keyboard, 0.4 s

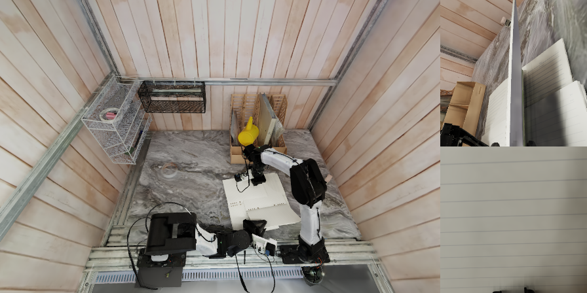R 193 856 448, 1 99 -10, -17 10 98, 17. L 193 783 216, 82 24 52, 10 83 -54, 19. Camera 884, 1 77 63, 100 -1 0

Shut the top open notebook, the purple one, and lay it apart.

R> d1 r78 s27 i2 e24 j3 x1 L> a7 f24 k1 q1 j5 x19
